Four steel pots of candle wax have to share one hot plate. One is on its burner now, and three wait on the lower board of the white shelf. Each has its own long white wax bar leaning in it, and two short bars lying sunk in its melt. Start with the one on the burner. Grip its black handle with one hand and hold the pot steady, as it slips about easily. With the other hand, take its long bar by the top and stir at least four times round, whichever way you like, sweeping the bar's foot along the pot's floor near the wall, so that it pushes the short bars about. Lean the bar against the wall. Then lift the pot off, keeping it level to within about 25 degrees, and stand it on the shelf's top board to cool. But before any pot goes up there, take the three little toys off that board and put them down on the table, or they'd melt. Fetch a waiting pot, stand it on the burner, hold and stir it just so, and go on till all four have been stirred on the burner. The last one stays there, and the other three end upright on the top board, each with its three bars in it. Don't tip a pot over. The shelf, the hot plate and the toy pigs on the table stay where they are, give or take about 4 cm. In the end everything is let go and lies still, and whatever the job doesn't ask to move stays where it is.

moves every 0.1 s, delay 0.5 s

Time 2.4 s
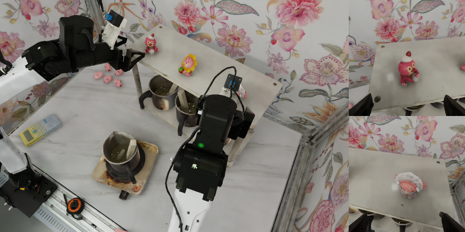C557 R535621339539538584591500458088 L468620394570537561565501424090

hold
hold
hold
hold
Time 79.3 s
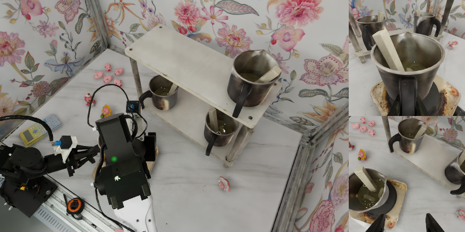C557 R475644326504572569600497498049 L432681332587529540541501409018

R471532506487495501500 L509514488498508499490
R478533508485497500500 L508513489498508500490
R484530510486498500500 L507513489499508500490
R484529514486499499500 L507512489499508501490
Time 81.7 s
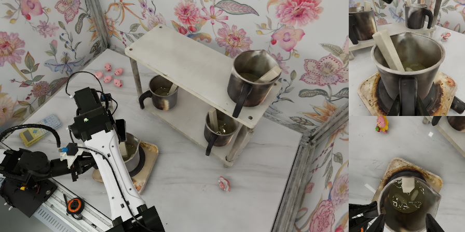C557 R451666340494592539599502512049 L434687330590529533534500406018

R500497500 L498505500
R500497500 L499505500
R500497500 L499505500
R500497500 L499505501
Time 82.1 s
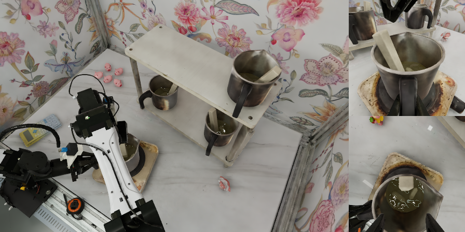C557 R451669339496594534599501511049 L434687330590529533534500406018

R500497500 L499504501
R499497500 L499504500
R499497500 L499504500
R500497500 L499504500
R500498501 L499504501
R500498500 L499504501501499501514
R499498500 L499504501501499501509
R500498500 L499502501501500501507
R500498500 L501492501500499496500
R500498501 L503486500500500494500
R500498500 L503487500500500494500
L503488501500499494500
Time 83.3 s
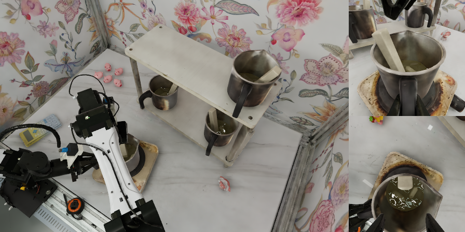C557 R451669339496594534599501511049 L433691330589533532534502406028

L506490501500499495500
L507493501500500497500
L506496502
L504497501
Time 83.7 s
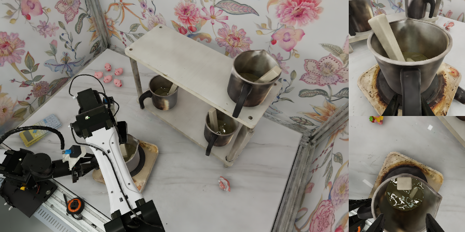C557 R451669339496594534599501511049 L433692330588535532534503406026

L503496501
L502496500
L502496500501500499474
L502497500501500499474
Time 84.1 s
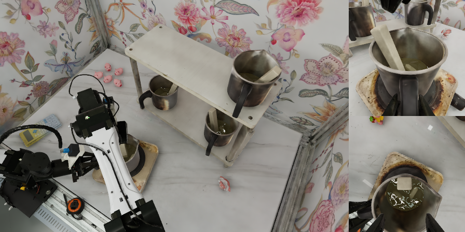C557 R451669339496594534599500512049 L434690329589532532534500406026

L502497500501500500484
L502497500501500500484
L501497500501500500484
L501497500
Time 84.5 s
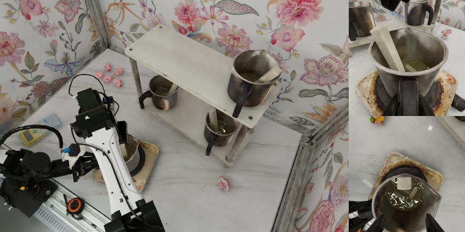C557 R451669339495594535599501512049 L434689330589531532534500406018

L501497500
L501497500
L501497501
L501497500
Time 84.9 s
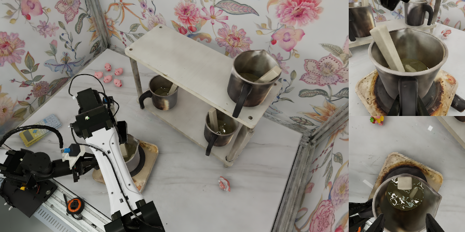C557 R451669339495594535599501512049 L434689330589531532534500406018

L501497500
L501498501
L500498501
L500498501
L500498501
hold
R499507504498500500500
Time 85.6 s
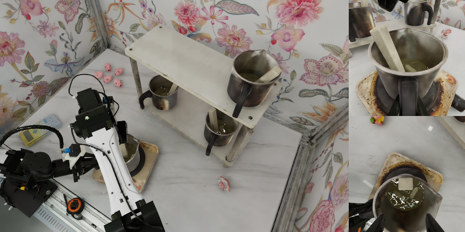C557 R451669339495594535599501512049 L435689330589531532534501406018

R499513508497500500500
R499519512494500500492
R498525516493500500492
R498528516492500500495
R498527511491500499500
R498522508493500499500
R498518507494500499500
R500518504493500499500
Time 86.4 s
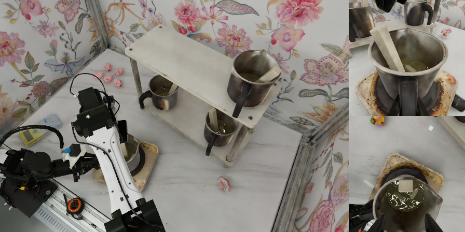C557 R451670342494594534599502511042 L435689330589531532534501406018

R500518505493500499500
R501520504492500499500
R501520502492500499500
R501518500493500499500
